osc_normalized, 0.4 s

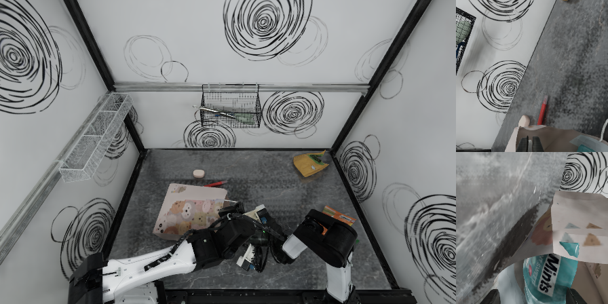R 222 47 50, 17 93 -31, -12 33 93, 52. L 255 22 253, 89 -26 -38, -46 -41 -79, 4. Camera -75 64 892, 67 0 -74, 0 -100 1

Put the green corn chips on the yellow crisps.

[0.014, 0.108, -0.013, -0.005, 0.004, 0.012, -0.12, 0.001, 0.001, -0.003, 0.000, 0.000, 0.000, 1.00]
